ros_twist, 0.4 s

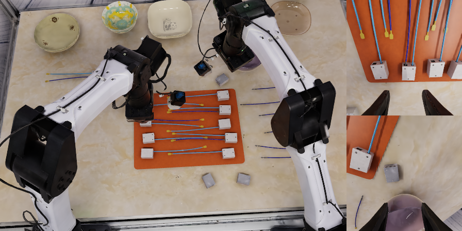R 486 -114 77, 15 2 -99, 83 54 14, 51. L 327 127 72, -1 1 -100, -100 -6 1, 44. Camera 6 12 853, 37 4 -93, 1 -100 -4

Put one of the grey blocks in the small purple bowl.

right_twist: {linear: {x: 0.000, y: 0.001, z: -0.001}, angular: {x: -0.01, y: 0.01, z: 0.01}}
right_gripper: {position: 0.050}
left_twist: {linear: {x: -0.002, y: -0.001, z: 0.000}, angular: {x: 0.00, y: 0.01, z: -0.01}}
left_gripper: {position: 0.043}
